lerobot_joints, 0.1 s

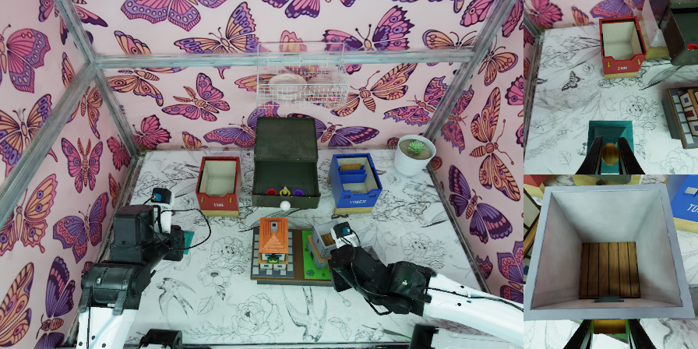R joints 59 60 42 -38 27 33, 201 -116 158, 64 20 -74, 29 -96 0, 32. L joints -4 44 58 -56 2 3, 233 281 274, 74 -9 -66, -13 -99 -1, 13. Camera -123 71 906, 64 0 -77, -1 -100 -1
{"right_j1.pos": 59.1, "right_j2.pos": 59.7, "right_j3.pos": 42.1, "right_j4.pos": -38.2, "right_j5.pos": 27.2, "right_j6.pos": 33.4, "right_grip.pos": 34, "left_j1.pos": -4.1, "left_j2.pos": 43.5, "left_j3.pos": 58.3, "left_j4.pos": -56.4, "left_j5.pos": 1.8, "left_j6.pos": 3.1, "left_grip.pos": 14}

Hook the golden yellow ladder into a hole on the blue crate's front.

{"right_j1.pos": 59.1, "right_j2.pos": 59.7, "right_j3.pos": 42.1, "right_j4.pos": -38.2, "right_j5.pos": 27.2, "right_j6.pos": 33.4, "right_grip.pos": 20, "left_j1.pos": -4.1, "left_j2.pos": 43.5, "left_j3.pos": 58.3, "left_j4.pos": -56.4, "left_j5.pos": 1.8, "left_j6.pos": 3.1, "left_grip.pos": 7}
